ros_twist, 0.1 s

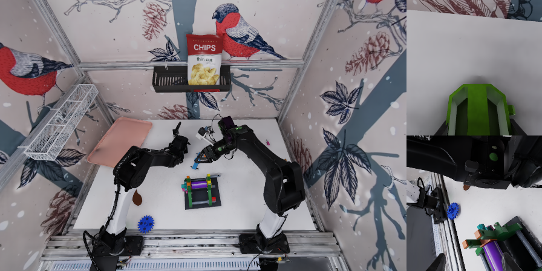R 293 -41 222, -13 83 -55, 70 -32 -64, 47. L 530 92 29, 85 11 -51, 13 -99 1, 52. Camera -127 -58 881, 64 0 -77, -1 -100 -1

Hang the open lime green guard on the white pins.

right_twist: {linear: {x: 0.000, y: 0.000, z: 0.000}, angular: {x: 0.00, y: 0.00, z: 0.00}}
right_gripper: {position: 0.047}
left_twist: {linear: {x: -0.014, y: 0.002, z: 0.129}, angular: {x: -0.04, y: 0.17, z: -0.01}}
left_gripper: {position: 0.011}
